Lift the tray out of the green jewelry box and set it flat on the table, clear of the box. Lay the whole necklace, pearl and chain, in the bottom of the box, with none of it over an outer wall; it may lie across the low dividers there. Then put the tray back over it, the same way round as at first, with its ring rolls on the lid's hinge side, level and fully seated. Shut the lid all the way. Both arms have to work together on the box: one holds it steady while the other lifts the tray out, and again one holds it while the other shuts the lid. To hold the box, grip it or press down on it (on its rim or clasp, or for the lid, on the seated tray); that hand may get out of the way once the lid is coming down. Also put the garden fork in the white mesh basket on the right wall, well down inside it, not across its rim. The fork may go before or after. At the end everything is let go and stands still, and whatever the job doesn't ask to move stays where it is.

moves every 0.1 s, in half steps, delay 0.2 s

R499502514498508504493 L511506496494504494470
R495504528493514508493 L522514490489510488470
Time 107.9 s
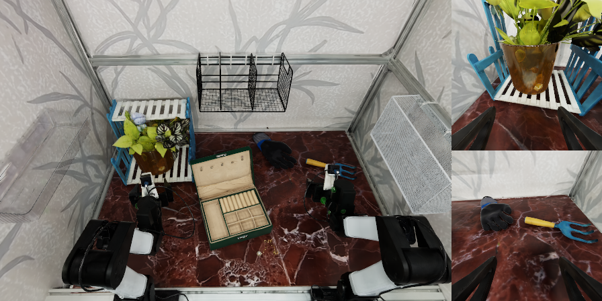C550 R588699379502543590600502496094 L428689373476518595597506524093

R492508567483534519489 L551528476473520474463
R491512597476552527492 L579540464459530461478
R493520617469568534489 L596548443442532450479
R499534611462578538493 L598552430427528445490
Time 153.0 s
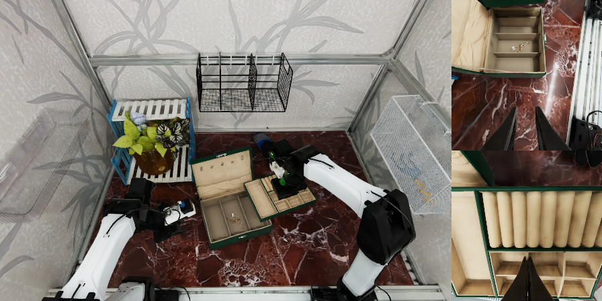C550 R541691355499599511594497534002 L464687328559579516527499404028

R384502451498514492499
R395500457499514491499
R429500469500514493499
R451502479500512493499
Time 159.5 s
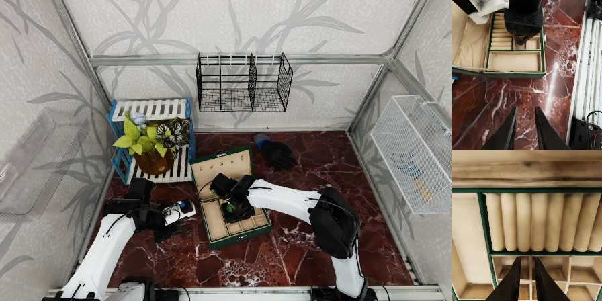C550 R506707345495599516596500529023 L464687328559579516527499404028

R503440501
R499436505
R500442504
R513458506503494505507 L512504500501494502491
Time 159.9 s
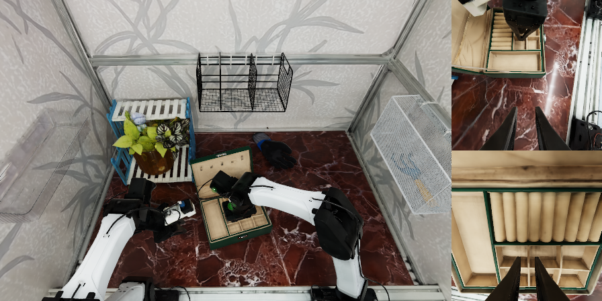C550 R506701345495599515596500529023 L464687328559579516527499404028

R524470509506490510507 L523508503501490502491
R548464523516474528510 L556514509503476501486
R564454539523464544507 L579516521504462500490
R569442555534452559510 L598518534506446499490
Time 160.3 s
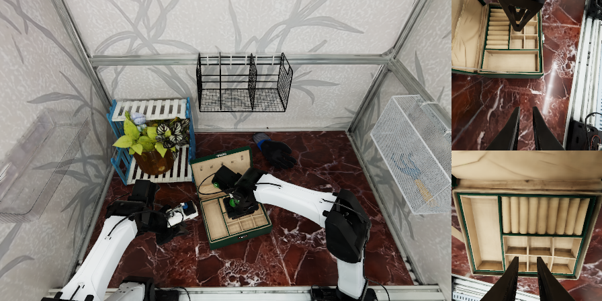C550 R510696344490598517594503534032 L467690326557581514528497404015

R555428568540444569507 L602516550507432496495
R543426567546436573510 L595516561510428494495
R539428563546430573507 L587516568514428492500
R526430566547428570514 L559520563513440490500
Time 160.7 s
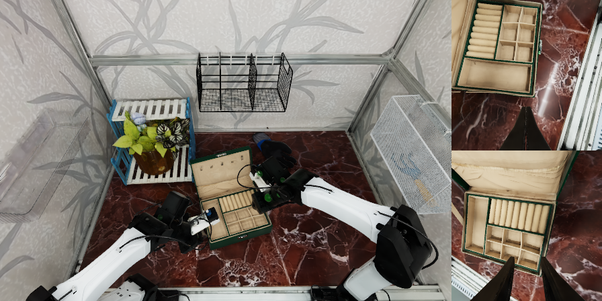C550 R528688352461588527584522549044 L484697324550584521542497409000

R515426567547426570511 L537520557515454489500
R478430591545430566517 L518522547515468487500
R453438615539434560512 L515524538515480489500
R430436639539442556512 L517520529515490489500
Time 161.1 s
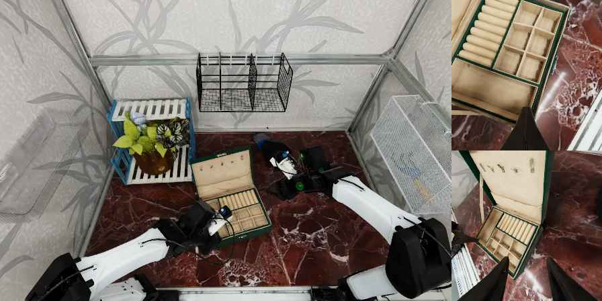C550 R538681364431566527561534572063 L490704328543584532561499421000

R426434644537450553506 L513520523509494492500
R444442611530462545500 L506522515507496496500
R463454581523470535500 L501526509
R481472539514480524500 L497526502
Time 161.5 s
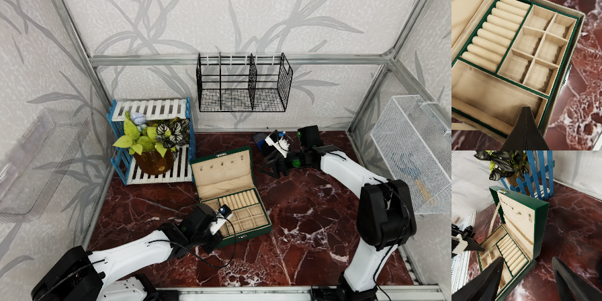C550 R527675387413546518535532588074 L492706332547580538564499423000

R490482519507486517500 L493526500
R497492506504490511500 L488526495497496506500
R498496508503492510500 L487524494497496506500
R499498510502494508500 L486524492495496507500
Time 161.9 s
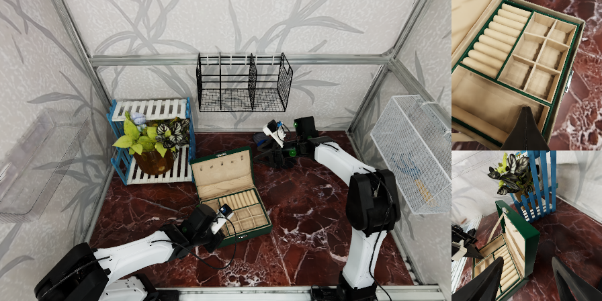C550 R525672390409539514527530591074 L493707333549578540564500423000

R500498512502494508500 L486524492495498507500
R502500511501496506500 L484524493496498509500
R501500506 L486524492496498509500
L483524491496498509500
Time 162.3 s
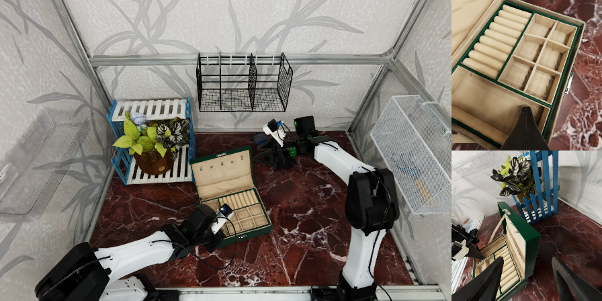C550 R525671391408536513525530592074 L494707333549577541564500423000

L483524491493498508500
L485522490493498508500
L485522490493498508500
L485520490493500508500
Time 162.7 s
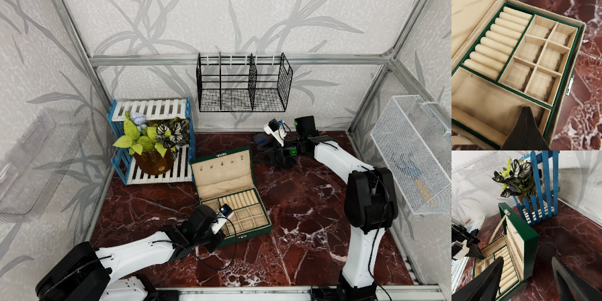C550 R525671392407535512523530592074 L494707333549577542564500423000

L485520490493498508500
L485520490493498508500
L487520489493500508500
L485520490493500508500
L485520490493500508500
L485520490493500508500
L487520489493500508500
L487518489493500508500
R492504502 L487520489493500508500
R486508503 L485520490493500508500
R467514507 L485520490493500508500
R449520511 L485518490493500508500
R439522507502500499488 L487520489493500508500
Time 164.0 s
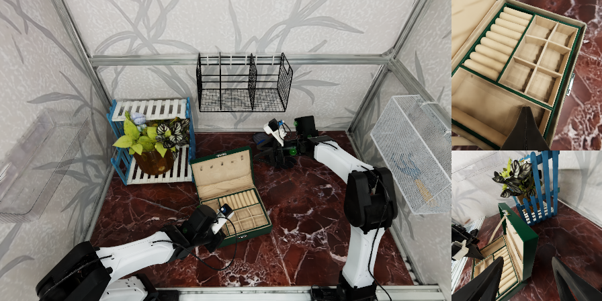C550 R524672392407534512523530593074 L494707334549577542565501424000

R443518505506500499488 L487520489493500508500
R470504496518500499483 L485520490493500508500
R494494485529500497490 L485518490493500508500
R512490468537498497493 L485520490493500508500
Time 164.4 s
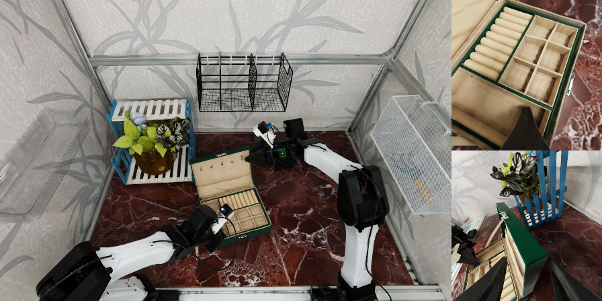C550 R515674392407534511520526594058 L494707334549577542565501424000

R520470454548494495500 L487518489493500508500
R524448445565490497500 L487518489493500508500
R525444435572486498500 L487520489493500508500
R524450429577484497500 L485520490493500508500
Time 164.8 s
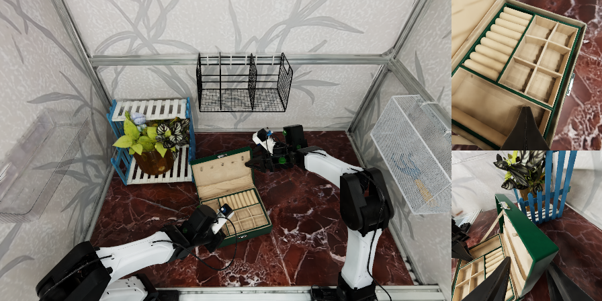C550 R517677386407535514519512597052 L494707334549577542565501424000

R523458427579484496500 L485518490493500508500
R523468427578486495495 L485518490493500508500
R524478426578486495495 L487518489493500508500
R522484439569488495500 L483500487493500508500
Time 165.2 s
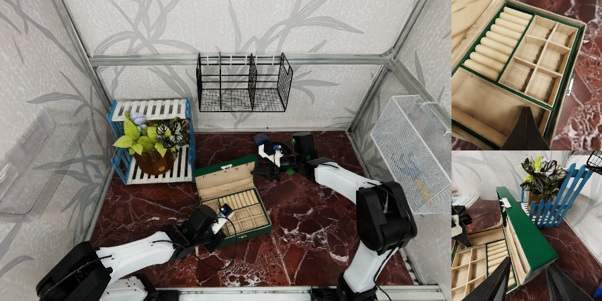C550 R521673375407532518512480597050 L494707334549577542565501424000

R519488448560490496500 L480480486493500508500
R512490465545492497500 L476444479493500508514
R510492473533496497500 L479410475496500505514
R509494479525498499500 L495398455500500500540
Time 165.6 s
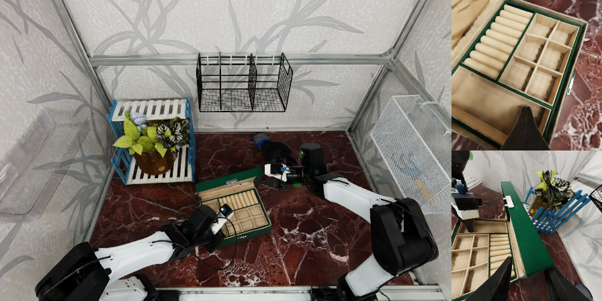C550 R523673366407529521505453588048 L492707332546580539565500424003

R509496479521498500500 L517396437504500495536
R509496479518498499500 L540400408507500489538
R509498479517498497500 L545406389506496487520
R509498476515500498500 L538412418509490483509
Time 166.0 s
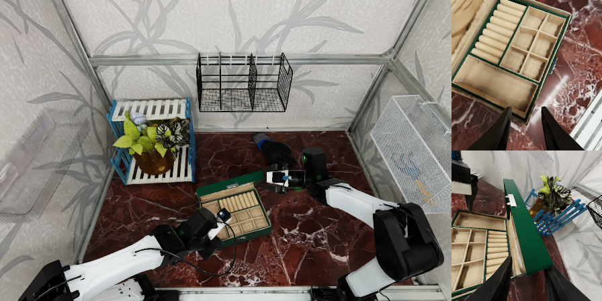C550 R524673365406527522504445583048 L490699319541585534561502421056

R509500476515500498500 L533416453510482481500
R509500476515500498500 L524426498509478476500
R509500479515500498500 L525434511509482476500
R510502478517500497500 L529438518508488474500
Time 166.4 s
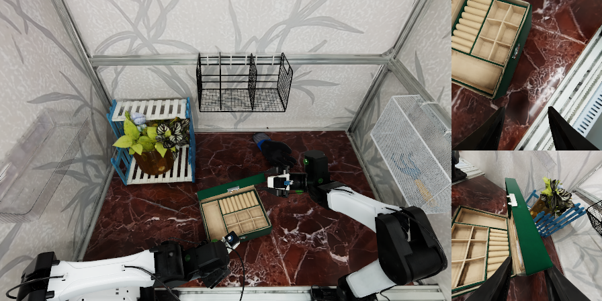C550 R525673362406527523502440580048 L492695304538586535560506420065

R511504475520500498500 L534436515507494473500
R517518461532498495494 L540436514507496473500
R521528449543498494494 L540436514507498473500
R527546438557496490494 L536442511507498475500
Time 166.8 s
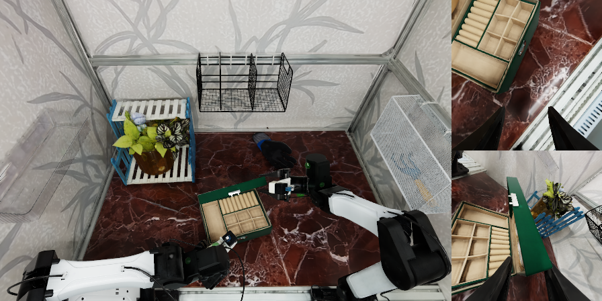C550 R525674360406526523501435576047 L491694305536586537564507423065

R529552437567496489500 L527460507505500481500
R526558446575498487500 L515480503503500489500
R524560454578498487500 L507494500
R520548470575500489500
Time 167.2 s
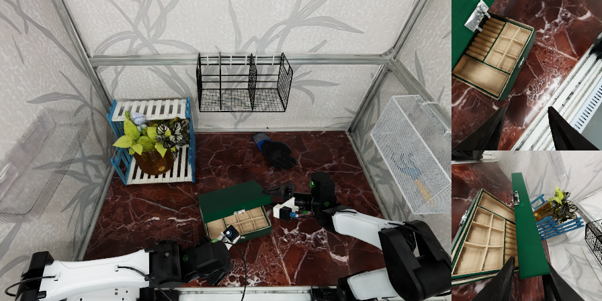C550 R529686348406525525494418557040 L496687307544580540565502424065

R515540482568502491500
R516520496556502493500
R520502502546504496500
R532488512534504499500
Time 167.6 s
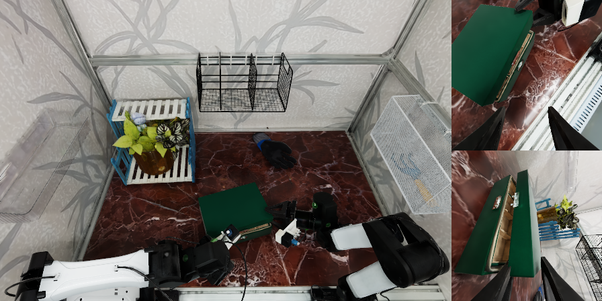C550 R531697342407523529487407533040 L496687307545580540565502424065

R541488511522504499500
R545478518513502499513
R542470522507498500513
R533440534503496501520
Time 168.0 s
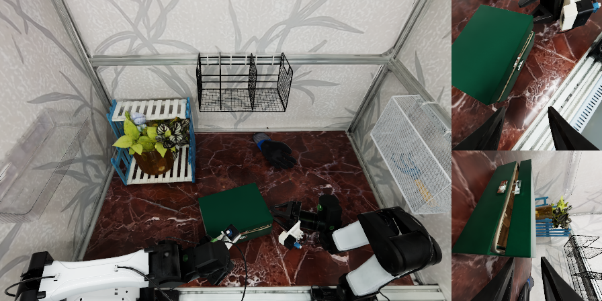C550 R537696346408520535487403521045 L496687307545580540565501424065

R525424539498494501513
R512432525494494501507
R506454510488496500500
R503490494483496498500
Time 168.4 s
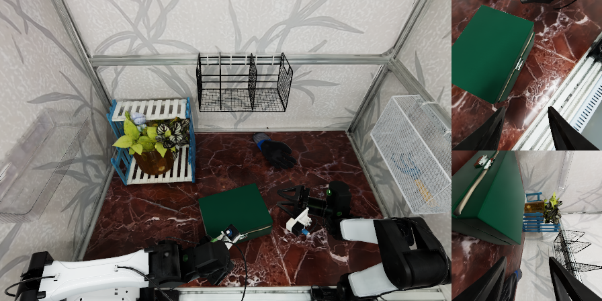C550 R542682356408515536488401512064 L496687307545580540565501424065

R502504487486498499500
R503506489490500499500
R503502489494500501500
R504500491
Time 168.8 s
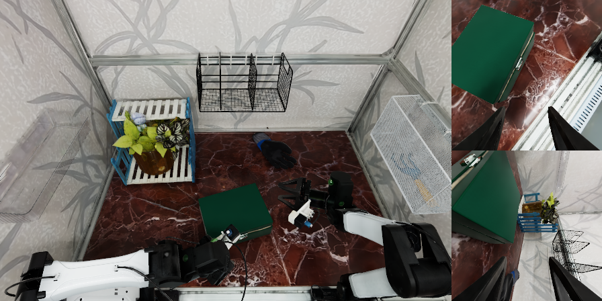C550 R542680356407518533487402517064 L496687307545580540565501424065

R502498492
R502498492
R500500493
R501504495
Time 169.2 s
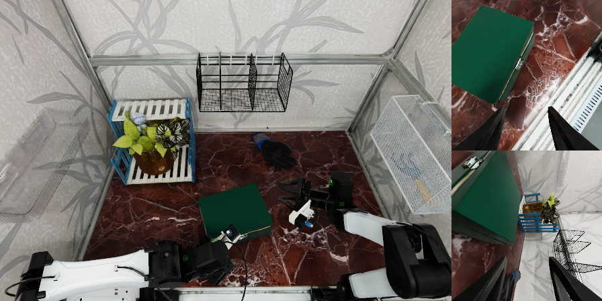C550 R542680355407518533488402517065 L496687307545580540565501424065

R501508495
R501508497
R499504498
hold
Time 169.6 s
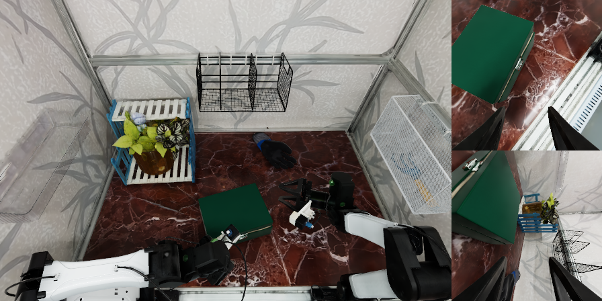C550 R542680355407518533488402518065 L496687307545580540565501424065

hold
hold
hold
hold
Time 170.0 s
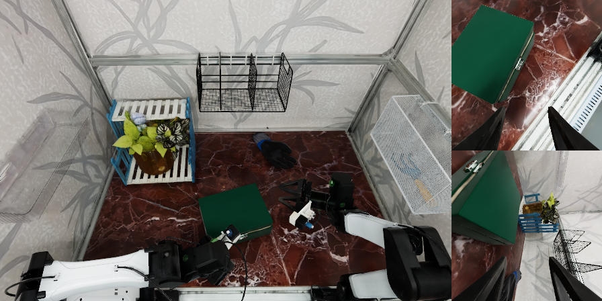C550 R542680355407518533488403519065 L496687307545580540565501424065

hold
hold
hold
hold
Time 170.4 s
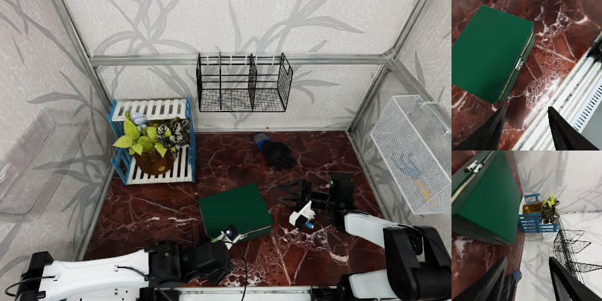C550 R542680355407518533488403519065 L496687307545580540565501424065

hold
hold
hold
hold
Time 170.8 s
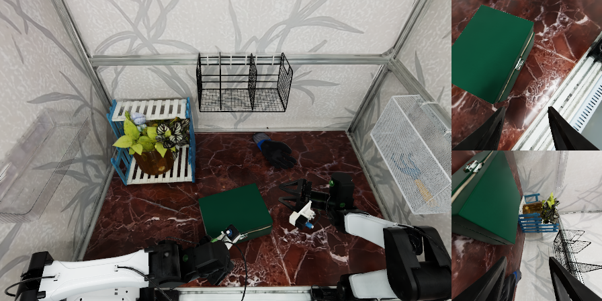C550 R542680355407518533488403519065 L496687307545580540565501424065

done
